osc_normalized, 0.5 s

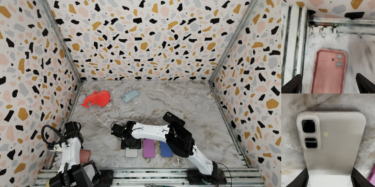R 165 109 14, 1 0 -100, 0 -100 0, 71. L 118 456 63, -4 50 -86, 100 7 0, 93. Camera -136 61 893, 64 -1 -77, -1 -100 1

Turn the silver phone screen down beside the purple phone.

[-0.006, -0.012, -0.006, -0.005, 0.009, 0.000, -0.37, -0.005, -0.054, -0.037, -0.004, 0.003, -0.089, -1.00]
